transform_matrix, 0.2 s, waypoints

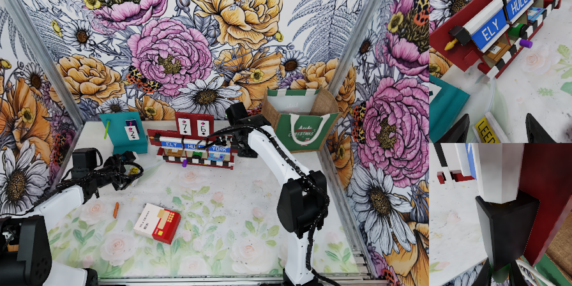R 446 -203 179, 46 -26 -85, 86 -11 50, 17. L 383 219 141, 63 -60 -50, -77 -54 -33, 63. Camera -135 -58 885, 65 -1 -76, -1 -100 1
right matrix: 0.226 0.857 0.463 0.446 0.959 -0.113 -0.260 -0.203 -0.171 0.503 -0.847 0.179; gripper: 0.017
left matrix: 0.070 -0.772 0.632 0.383 -0.593 -0.542 -0.596 0.219 0.802 -0.333 -0.495 0.141; gripper: 0.063

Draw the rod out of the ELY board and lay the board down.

right matrix: 0.232 0.851 0.471 0.447 0.958 -0.116 -0.263 -0.203 -0.169 0.512 -0.842 0.179; gripper: 0.006
left matrix: -0.725 -0.416 0.550 0.412 -0.540 -0.152 -0.828 0.182 0.427 -0.897 -0.114 0.188; gripper: 0.064
